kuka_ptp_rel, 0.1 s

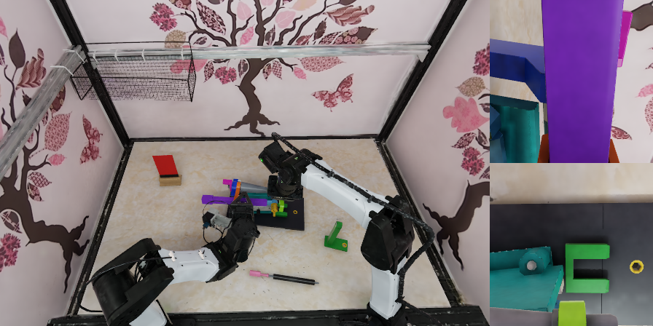R joints 38 112 103 -66 11 45, 357 -65 146, 30 0 -95, -13 -99 -4, 12. L joints -55 90 34 39 -45 -106, 326 56 155, 97 -13 -20, 20 4 98, 54. Camera -126 64 894, 64 -1 -77, -3 -100 0

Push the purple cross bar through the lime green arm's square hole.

R: GRIP(0.0)
L: PTP_REL {A1 0.04, A2 0.00, A3 0.02, A4 -0.03, A5 0.03, A6 0.06}
L: GRIP(50.4)
